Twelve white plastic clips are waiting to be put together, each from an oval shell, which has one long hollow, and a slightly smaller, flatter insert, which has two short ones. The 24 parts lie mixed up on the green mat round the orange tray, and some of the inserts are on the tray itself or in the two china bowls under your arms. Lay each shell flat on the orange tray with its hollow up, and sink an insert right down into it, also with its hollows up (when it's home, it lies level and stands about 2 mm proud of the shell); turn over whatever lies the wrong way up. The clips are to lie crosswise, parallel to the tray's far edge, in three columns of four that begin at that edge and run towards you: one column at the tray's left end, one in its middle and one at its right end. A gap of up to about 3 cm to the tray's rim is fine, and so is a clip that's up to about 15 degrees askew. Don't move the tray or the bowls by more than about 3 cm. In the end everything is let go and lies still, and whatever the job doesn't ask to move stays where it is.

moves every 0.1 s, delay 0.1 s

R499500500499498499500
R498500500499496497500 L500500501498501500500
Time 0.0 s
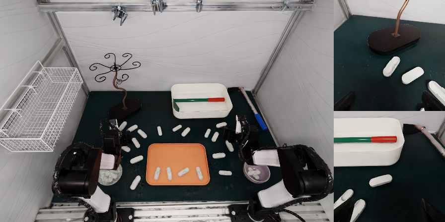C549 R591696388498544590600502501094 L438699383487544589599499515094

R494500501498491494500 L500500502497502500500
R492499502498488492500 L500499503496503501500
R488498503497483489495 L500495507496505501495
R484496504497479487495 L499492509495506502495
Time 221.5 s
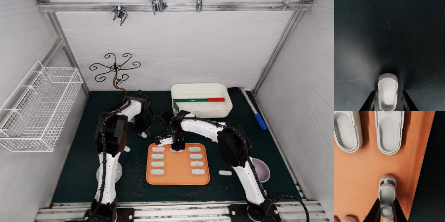C549 R517712364502600500500500600018 L468715390500600500571500571037

L499503499
hold
hold
hold
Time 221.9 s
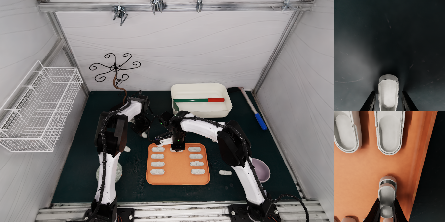C549 R517712364502600500500500600018 L468716390500600500571500571037

hold
hold
R499499500500500501514 L500500500500500500480
R499499500500500501509 L500500500500500500480
R499499500500500500505 L500500500500500500488
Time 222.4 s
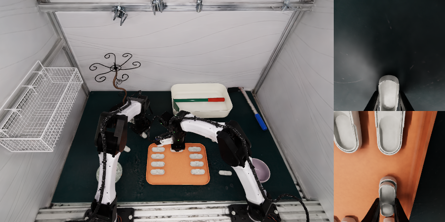C549 R517712364502600500500500600028 L468716390500600500571500571023

L500500500500500500495
L500500500500500500495
L500500500500500500495
L500500500500500500505
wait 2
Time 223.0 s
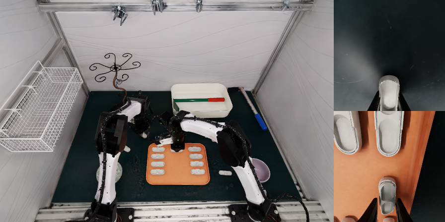C549 R516712364501600500500500600027 L468716390500600500571500571023

hold
hold
R501500499500500500493
R501500500500500500493
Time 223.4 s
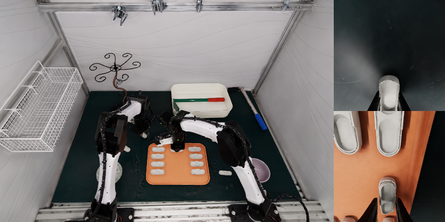C549 R516712364502600500500500600024 L468716390500600500571500571023

R501500500500500500489
R501500500500500500492
R501500500500500500509
R501500500500500500513
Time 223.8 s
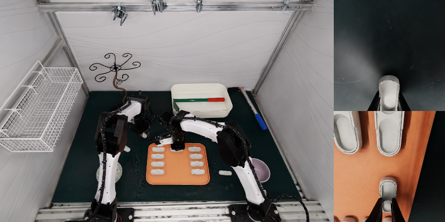C549 R516712364502600500500500600018 L468716390500600500571500571023

R501500500500500500508
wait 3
R501498500 L500497500
R501496500 L500495500
R501490500 L500487500
R500484500 L500480500
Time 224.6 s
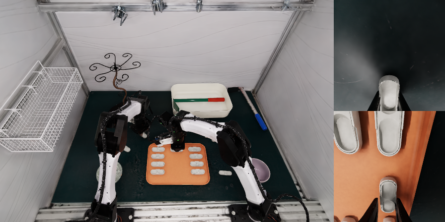C549 R517712364502600500500500600025 L468716390500600500571500571023

R500476501 L501470499500503500500
R498470502 L502461500501505500500
R500470500 L505458499502510500500
R503471499501501501500 L507457496502515499500
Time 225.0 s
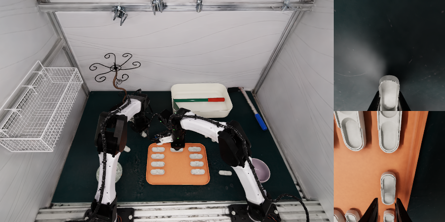C549 R516707364502600499500501600025 L467711390499600498572502569023

R507475496 L511461493502521499500
R509476496 L514462491503525499500
R512477495502502502513 L520466490504528498500
R516481493502502502513 L523469489505529498500
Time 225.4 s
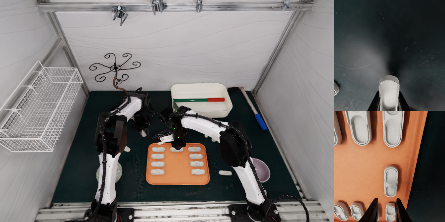C549 R518704362503600498500502600031 L470708387499600495584504553023

R521486490502502502507 L524473487505529498500
R523489491502502502500 L523478484504529498500
R524489492503502503500 L524480484504530498500
R523488494504502505500 L524481486505530498500
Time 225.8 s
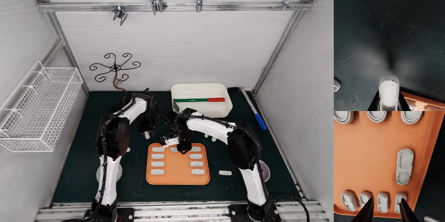C549 R526704357506600496501504600038 L476706382498600495596503528023

R523489493505501505500 L525480488505530497500
R523489494505501505500 L526480488506529497500
R522490494505500505500 L526479489506529497500
R523491494504500504500 L526480488506529497500
